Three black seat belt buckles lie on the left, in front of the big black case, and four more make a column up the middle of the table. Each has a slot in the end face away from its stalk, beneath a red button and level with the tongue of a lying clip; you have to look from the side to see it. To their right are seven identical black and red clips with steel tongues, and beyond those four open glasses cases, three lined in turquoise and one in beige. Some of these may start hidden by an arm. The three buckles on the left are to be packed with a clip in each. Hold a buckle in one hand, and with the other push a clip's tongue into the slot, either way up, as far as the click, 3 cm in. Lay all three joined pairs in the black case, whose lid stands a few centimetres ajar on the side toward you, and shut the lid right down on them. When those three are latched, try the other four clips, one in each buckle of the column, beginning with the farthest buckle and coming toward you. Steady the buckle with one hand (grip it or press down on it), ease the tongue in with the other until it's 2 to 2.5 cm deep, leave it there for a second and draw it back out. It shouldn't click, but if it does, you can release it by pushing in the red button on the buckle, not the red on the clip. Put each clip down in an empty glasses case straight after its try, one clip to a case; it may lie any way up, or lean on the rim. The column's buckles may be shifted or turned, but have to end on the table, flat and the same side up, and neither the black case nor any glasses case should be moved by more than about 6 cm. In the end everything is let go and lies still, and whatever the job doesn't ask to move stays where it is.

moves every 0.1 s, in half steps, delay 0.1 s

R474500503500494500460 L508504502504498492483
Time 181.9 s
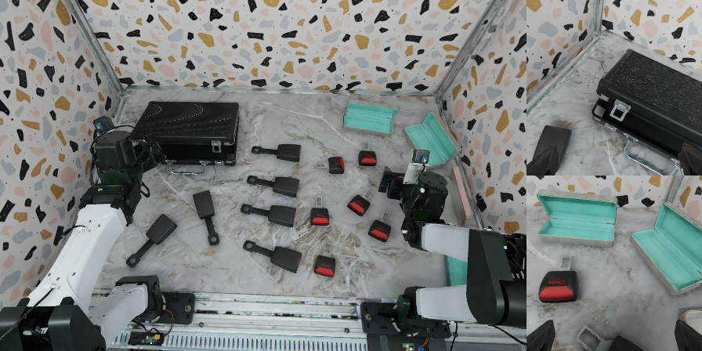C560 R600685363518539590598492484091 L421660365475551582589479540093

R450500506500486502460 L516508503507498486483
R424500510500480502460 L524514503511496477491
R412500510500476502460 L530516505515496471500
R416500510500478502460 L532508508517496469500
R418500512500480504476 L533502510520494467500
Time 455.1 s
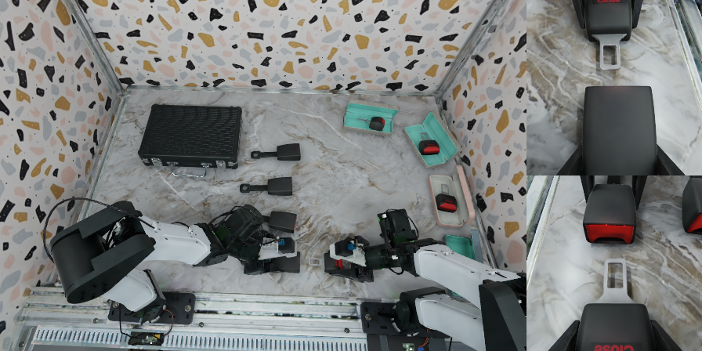C560 R545705304422562505505499600051 L514704305574567492492497400048

R494494502 L454552494493490528490
R494494500 L454552494493490528490
R494494498 L454552494493490528490
R494494498 L454552494493490528490
R494494498 L454552494493490528490
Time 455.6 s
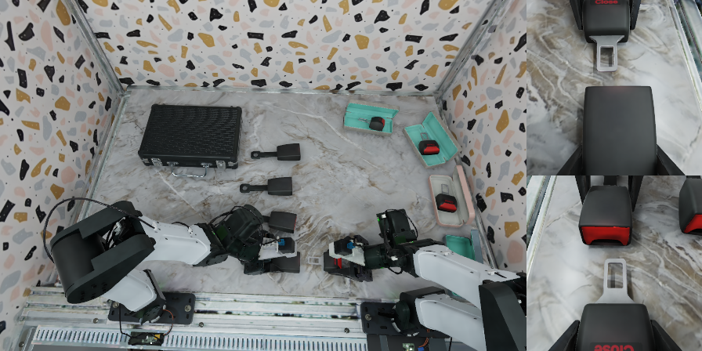C560 R545705304422562505506500600051 L514704305574567492492497400048

R496494500 L454552494493490528490
R498494500 L454552494493490528490
R498496500 L454552494493490528490
L454552494493490528490
L454552494493490528490
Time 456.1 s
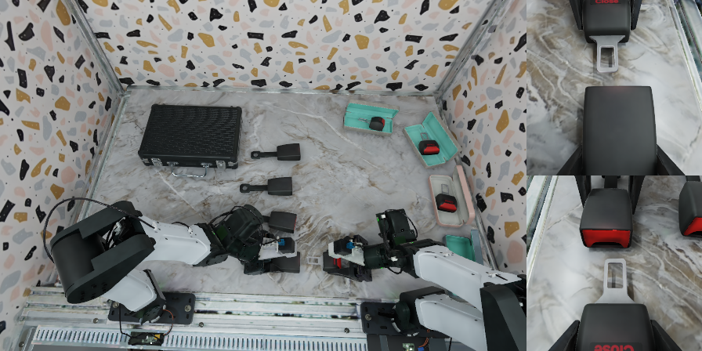C560 R545704304422562505507500600051 L514704305574567492492497400048

L454552494493490528490
R494500494 L454552494493490528490
R488500491 L454552494493490528490
R485500489 L454552494493490528490
R490500494 L454552494493490528490
R490502504 L454552494493490528490
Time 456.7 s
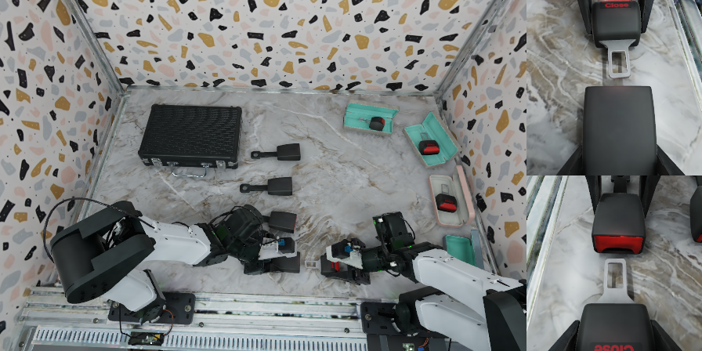C560 R543704301421561503504501600051 L514704305574567492492497400048

R488502509 L454552494493490528490
R487502511 L454552494493490528490
R491502512504504498490 L454552494493490528490
R497502514504506498490 L454552494493490528490
R501504512504504498490 L454552494493490528490
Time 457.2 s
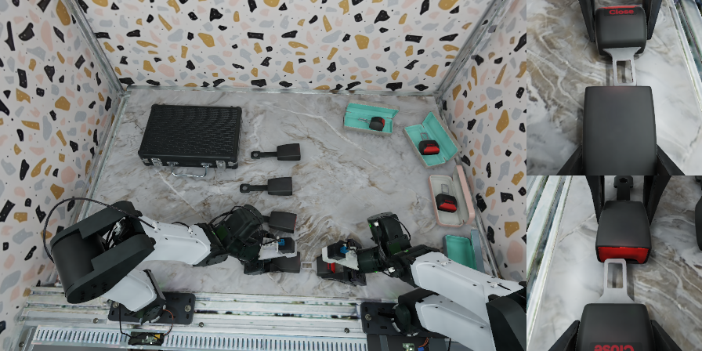C560 R540704301421561503504501600051 L514704305574567492492497400048

R502504510 L454552494493490528490
R502504508 L454552494493490528490
R502504508 L454552494493490528490
R502502508 L454552494493490528490
R500502506 L454552494493490528490
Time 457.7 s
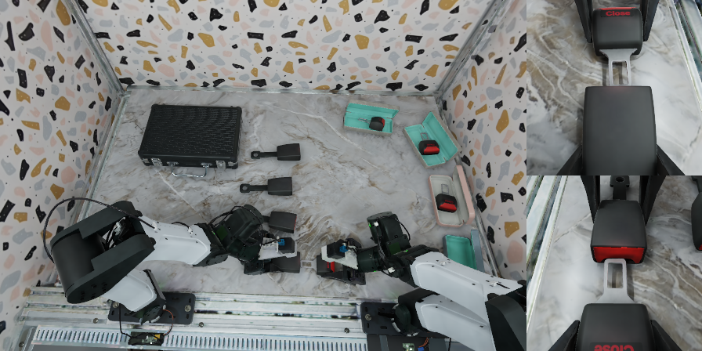C560 R540704302421561504505500600051 L514704305574567492492497400048

L454552494493490528490
L454552494493490528490
L454552494493490528490
L454552494493490528490
L454552494493490528490
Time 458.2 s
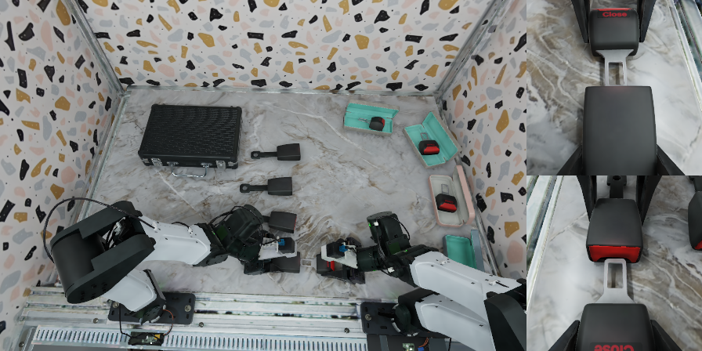C560 R540704303421562505506499600051 L514704305574567492492497400048

R494498504498508500490 L454552494493490528490
R486498509498514500490 L454552494493490528490
R482498505500510500490 L454552494493490528490
R484496505502504500490 L454552494493490528490
R486496507 L454552494493490528490
R488496507 L454552494493490528490
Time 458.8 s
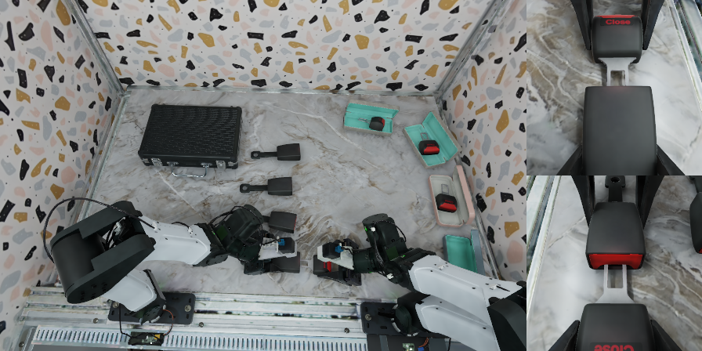C560 R538704302422562507509500600051 L514704305574567492492497400048

R486496507 L454552494493490528490
R486496509 L454552494493490528490
R484496509 L454552494493490528490
R484498509 L454552494493490528490
R486498507 L454552494493490528490
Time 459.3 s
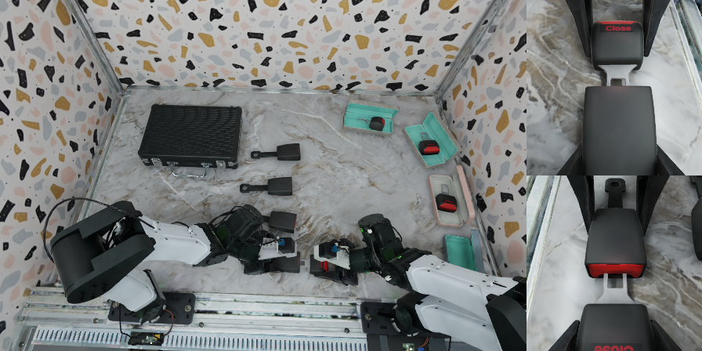C560 R536704303422562507508500600051 L514704305574567492492497400048

R488498507 L454552494493490528490
R490498504 L454552494493490528490
R494498502502500500490 L454552494493490528490
R496498502 L454552494493490528490
L454552494493490528490
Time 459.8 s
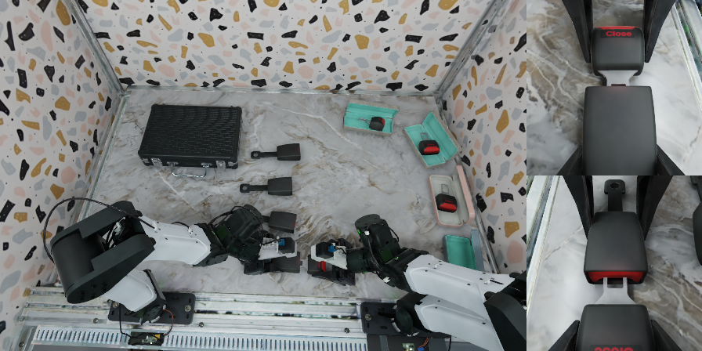C560 R535705303422562507509500600051 L514704305574567492492497400048

L454552494493490528490
L454552494493490528490
L454552494493490528490
L454552494493490528490
L454552494493490528490
L454552494493490528490
L454552494493490528490
L454552494493490528490
L454552494493490528490
L454552494493490528490
L454552494493490528490
L454552494493490528490
L454552494493490528490
L454552494493490528490
L454552494493490528490
L454552494493490528490
L454552494493490528490
L454552494493490528490
L454552494493490528490
R508500498500498500490 L454552494493490528490
R516502491500496500490 L454552494493490528490
R524502491 L454552494493490528490
R529502487498494500490 L454552494493490528490
R531502484496494500490 L454552494493490528490
R529502483496492500490 L454552494491492528490
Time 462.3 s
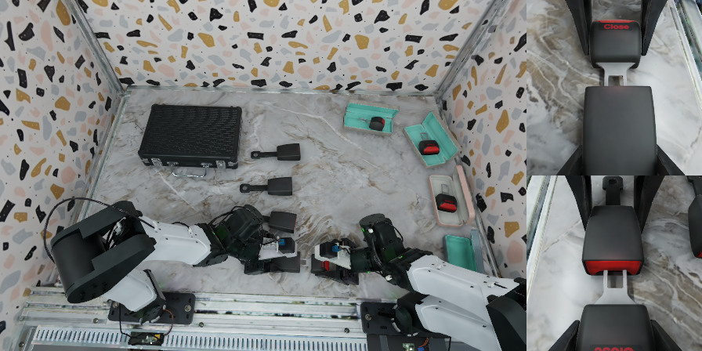C560 R538705303422562508509499600051 L514704305574567492492497400048

R529502479496492500490 L454552494491490528490
R529502479496492500490 L454552492491492528490
R529502481496492500490 L456552492491492528490
R529502481496492500490 L454552492491492528490
R535490486498496498490 L456552492491492528490
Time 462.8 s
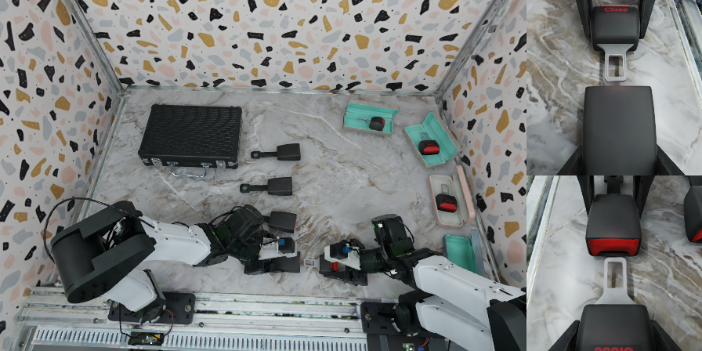C560 R543704303421561508509499600051 L514704305574567492492497400048

R540478492498500498490 L455552490491492528490
R532452490 L478524493495496516490
R519428485496494502490 L500496494498500506490
R513414489496500502490 L498494496498500506520
R518414491490510500490 L496494498498500506520
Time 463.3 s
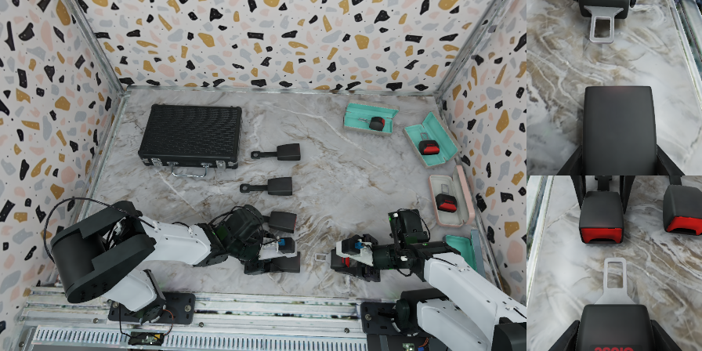C560 R549698305424563512511494599051 L514704305574567492492497400048

R522440497488524497490 L492492496498500506518
R526466505486534491490 L500478500
R533488516485544487490 L486462501
R537496528485550485490 L476444501
R538494538489552485490 L464422504
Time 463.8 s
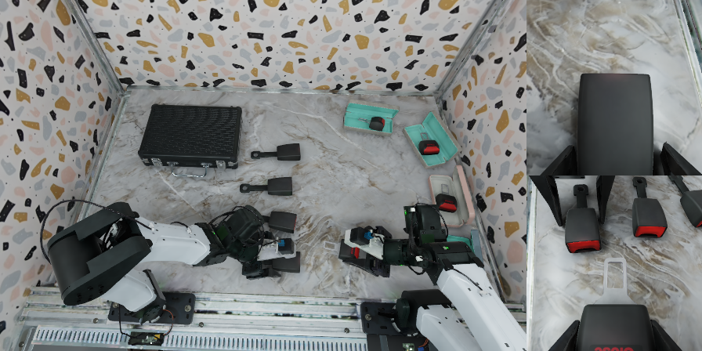C560 R553688308429567524527493596051 L512705304570571492494494400065

R538492542495550484490 L456406510504502494500
R532488540499542488490 L462414506504506494500
R536484538501540488490 L458416500502510492500
R542484536503540488490 L450422494500510494500
R542480534505538488490 L448422495500510494500
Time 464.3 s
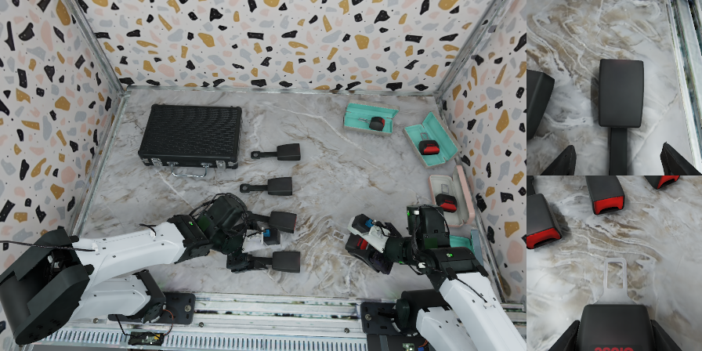C560 R560690313446575539553494585051 L501693307569572495498495400065

R552478532507540488490 L444418493502512492500
R562478531507542486490 L439418491502514490500
R559480525507538488490 L445430489502514490500
R571482521505540484490 L451432482502516490500
R581482516503544484490 L455434480502516490500
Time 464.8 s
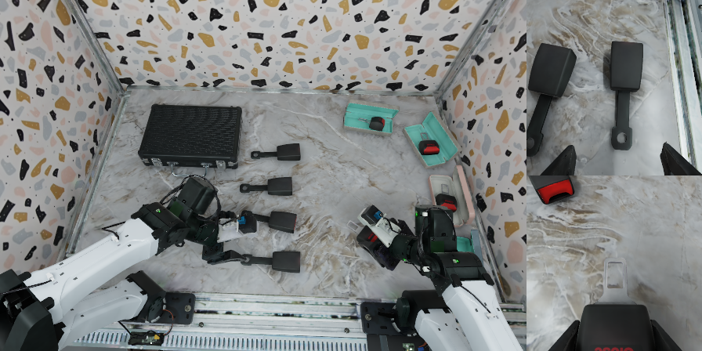C560 R568689317460577550568488572051 L489684309569572496500495400065

R593482516503550482490 L471442481503514488500
R595480513503552480490 L489452481505514488500
R595480511503550478490 L503462480505514488500
R597480511503550478490 L507462488505512486500
R597478509505552478490 L512460493507510486500
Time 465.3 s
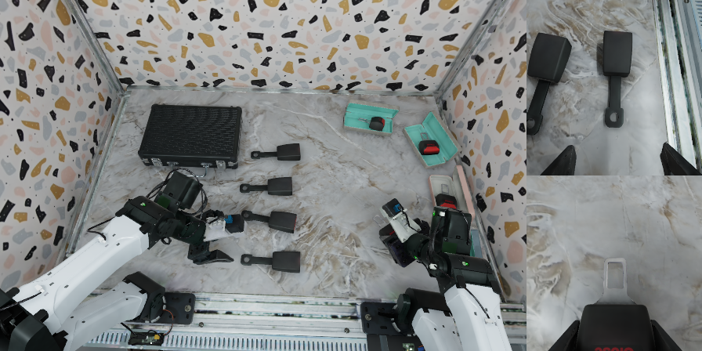C560 R584689319486580558585480548051 L483681308568573492497492400065

R594478507505552478490 L512460495507510486500
R588476498507552478490 L512466499507506488500
R584474488509554476490 L508478498504504490500
R577472472509556476490 L504490498
R570478457507558476490
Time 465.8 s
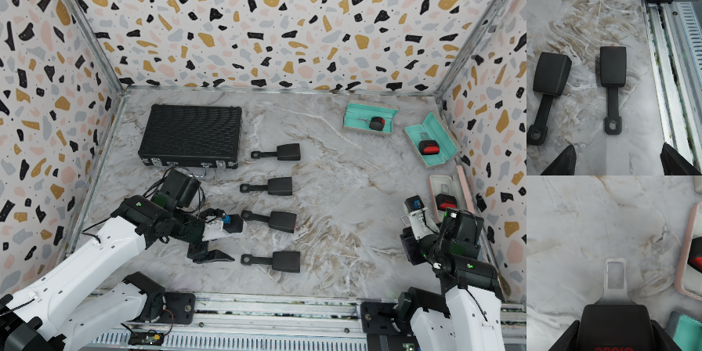C560 R600687317517579559593467517051 L485676307572569491492495400065

R565488443503558478490
R559496435499558480490 L498500504
R557502435497556482490 L498500504
R555502435495552482490
R555508439497548482490
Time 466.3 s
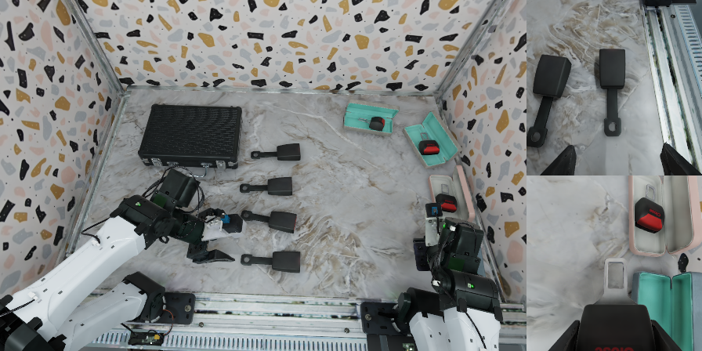C560 R609686309542574552590458488051 L485676307572569491492495400065

R553514443497544482490
R554528455497532486490
R552534467498522490490
R541522482502512492490
R528510503504496492490
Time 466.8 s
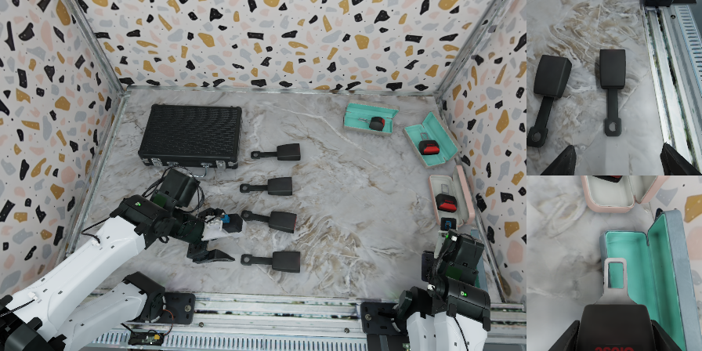C560 R617692300555574539583454470051 L485676307572569491492495400065

R527502513506490492490
R525498513506492492490
R525496511506492492490
R523494513506490492490
R525494511504492494490
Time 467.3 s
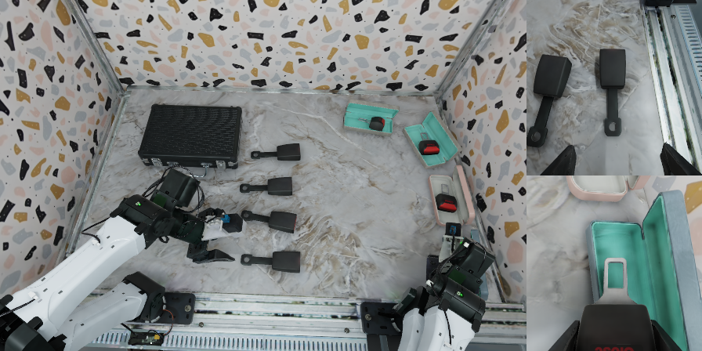C560 R621695299556573539583453469051 L485676307572569491493495400065

R522494509504492494490
R521494511504490494490
R518492509504492494490
R518494509504492494490
R518494509504494494490
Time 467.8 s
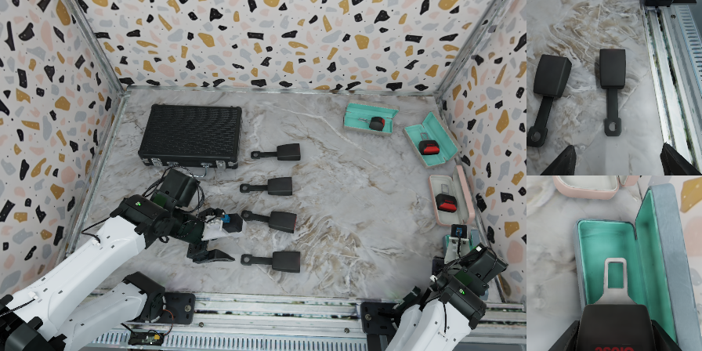C560 R624696298556573539583453470051 L485676307572569491493495400065

R516494507504496494490
R512492507502496492490
R510490506502496492490
R510490506502496494490
R510490504502498494490
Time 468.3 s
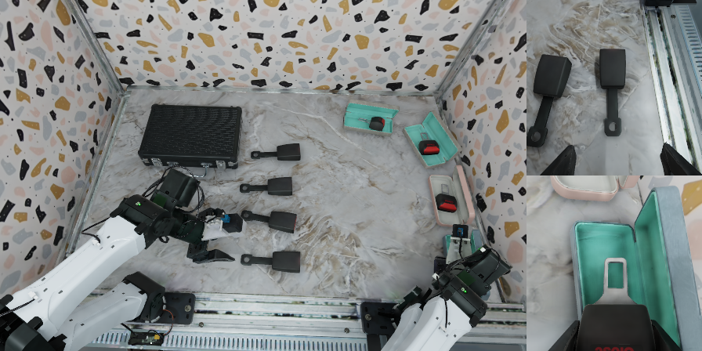C560 R626697299555573540583453471051 L485676307572569491493495400065

R508492504502498494490
R508492504502498494490
R506492504
R504492504
R502494502
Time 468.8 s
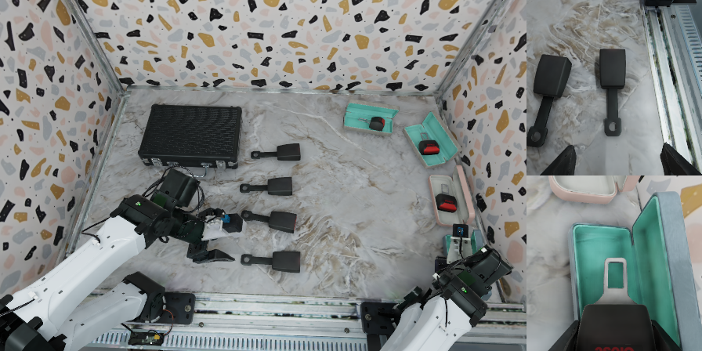C560 R626696299556572541583451472051 L485676307572569491493495400065

R502496502
hold
hold
hold
hold
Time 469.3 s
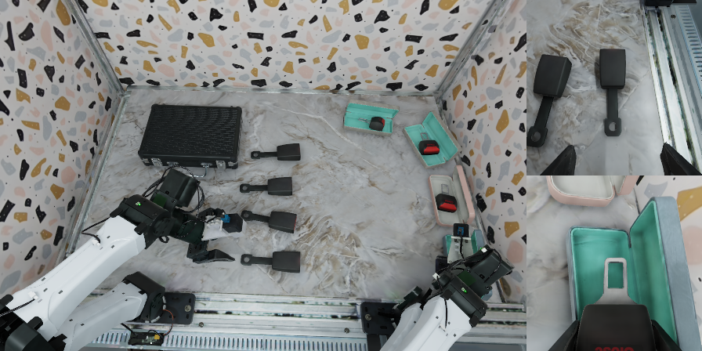C560 R627696299557571542582451472051 L485676307572569491493495400065

R500500498500502500514
R500500498500502500509
R500500498500502500508
hold
R498504496
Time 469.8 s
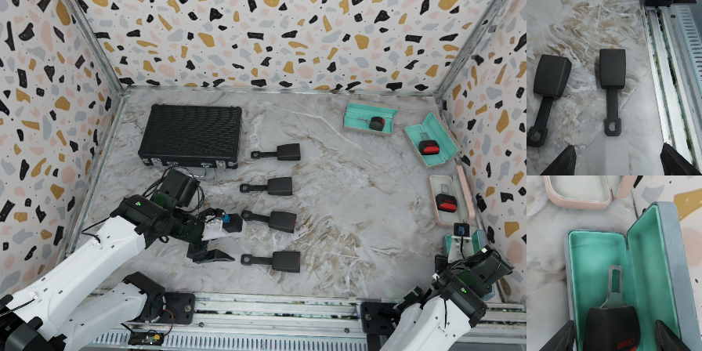C560 R627695300558570542582450471060 L485676307572569491493495400065

R498504496
R498504496
R498504498
R484486491
R471470485
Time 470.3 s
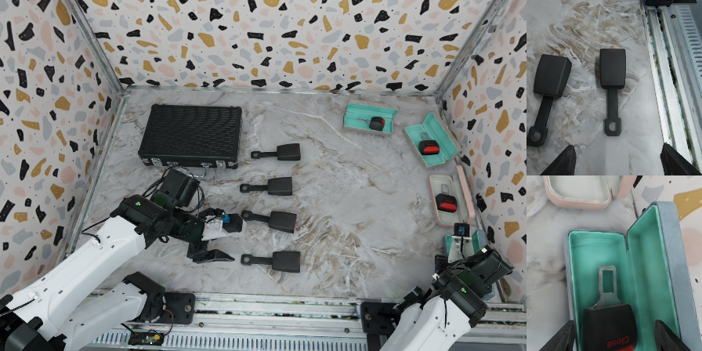C560 R627695299558570542582450471060 L485676307572569491493495400065

R447440483
R431424479
R415424480494504508500
R415434474490514508500
R430440467488528507500
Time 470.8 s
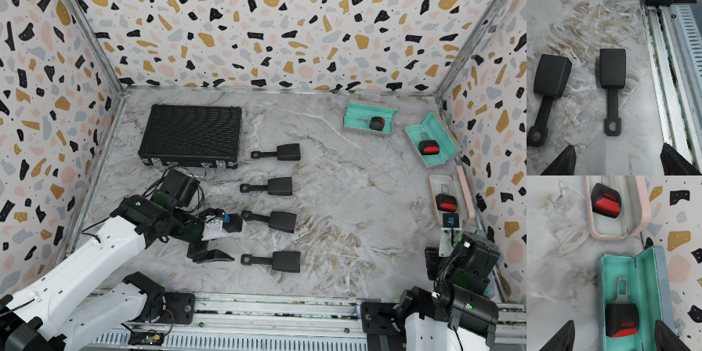C560 R608679304546569555587454486060 L485676307572569491493495400065

R456434460490544496500
R476434469504548494500
R483434485514540495500
R494448492518536497500
R510466492518534499500
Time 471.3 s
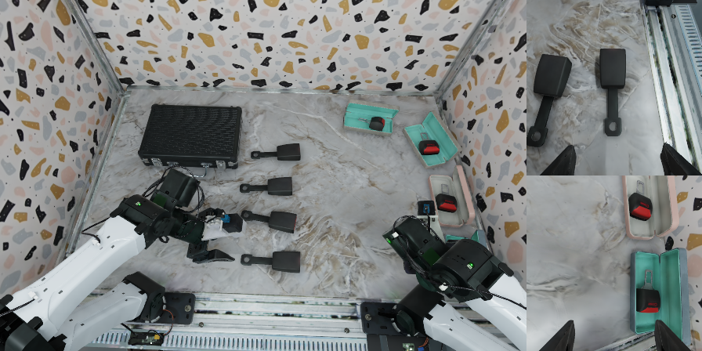C560 R596672304546575547589457483060 L485676307572569491493495400065

R513478489512524497500
R508480494508512496500
R506480498504508496500
R504480500504506494500
R502480502502504494500
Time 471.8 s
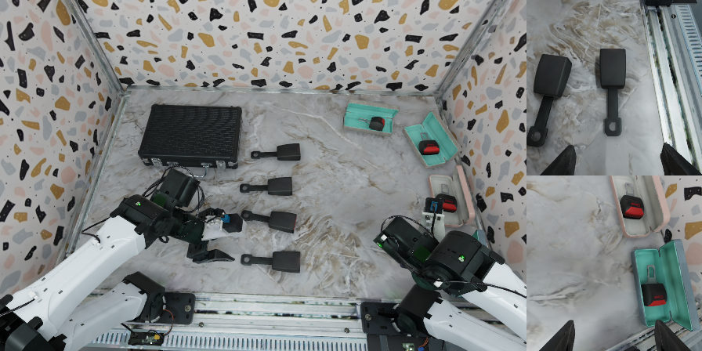C560 R594670304547574548588464469060 L485676307572569491493495400065

R506484500500502492500
R512486497500502490500
R514488495498500490500
R514488495497500488500
R514488495497500488500
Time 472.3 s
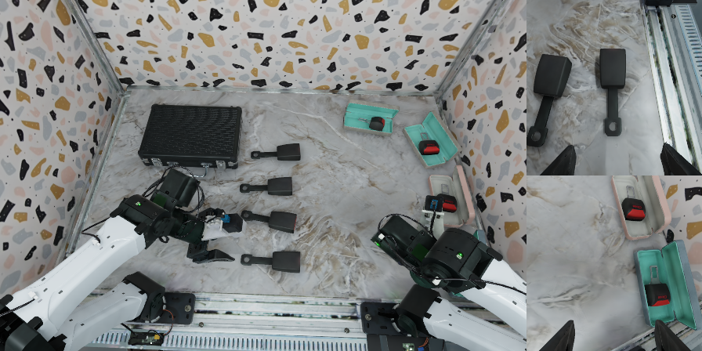C560 R593669305546574548588466467060 L485676307572569491493495400065

R514488495497500488500
R514490495498500490500
R512494495498500492500
R508496498
R504498498
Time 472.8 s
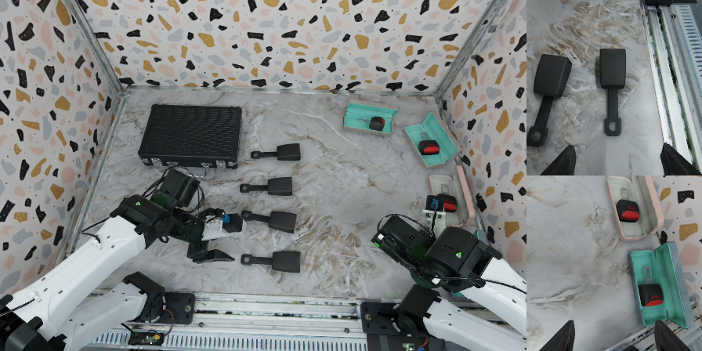C560 R595668304549573547587462467060 L485676307572569491493495400065

hold
hold
hold
hold
hold
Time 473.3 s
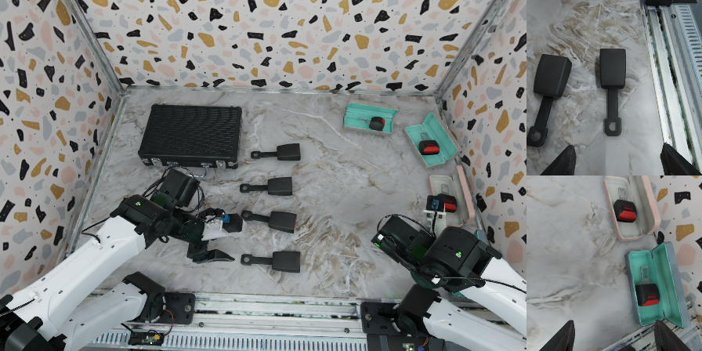C560 R595667304550572547586461468060 L485676307572569491493495400065

hold
hold
hold
hold
hold
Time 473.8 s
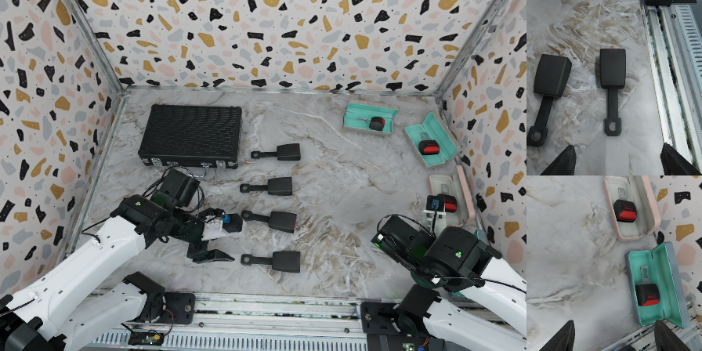C560 R595667304550572547586461468060 L485676307572569491493495400065

hold
hold
hold
hold
hold
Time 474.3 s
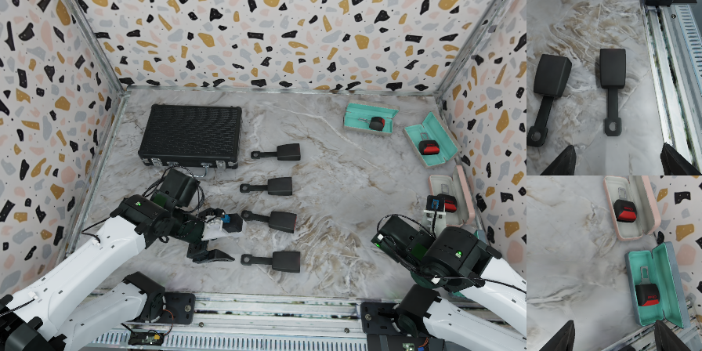C560 R595667304550572547586461468060 L485676307572569491493495400065

done
